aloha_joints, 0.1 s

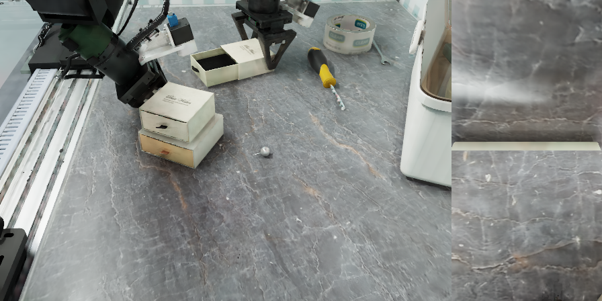R joints 78 114 63 -20 35 57, 183 61 14, 62 13 -77, 23 -97 2, 23. L joints -16 116 80 -54 0 -37, 352 207 25, -2 1 -100, 38 -93 -1, 79. Camera 247 -517 388, 4 77 -64, 100 -6 -1
[-0.278, 2.030, 1.394, -0.949, 0.001, -0.646, 0.86, 1.355, 1.990, 1.097, -0.343, 0.603, 0.998, 0.25]

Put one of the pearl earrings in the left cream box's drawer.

[-0.278, 2.030, 1.394, -0.949, 0.001, -0.646, 0.84, 1.355, 1.990, 1.096, -0.339, 0.602, 0.998, 0.07]
